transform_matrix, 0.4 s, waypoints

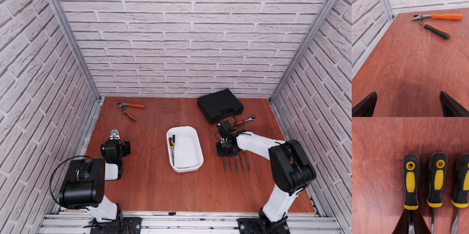R 339 -189 17, 24 -1 -97, -1 -100 1, 6. L 371 373 55, 83 30 -47, 24 -95 -19, 85. Camera -118 66 886, 63 0 -78, 0 -100 1
right matrix: 0.972 -0.007 0.236 0.339 -0.004 -1.000 -0.014 -0.189 0.236 0.013 -0.972 0.017; gripper: 0.006
left matrix: 0.510 0.240 0.826 0.371 -0.045 -0.952 0.303 0.373 0.859 -0.191 -0.474 0.055; gripper: 0.085

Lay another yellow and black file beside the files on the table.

right matrix: 0.972 -0.002 0.234 0.340 -0.002 -1.000 0.000 -0.188 0.234 0.000 -0.972 0.016; gripper: 0.000
left matrix: 0.509 0.240 0.827 0.371 -0.044 -0.952 0.304 0.373 0.860 -0.191 -0.474 0.056
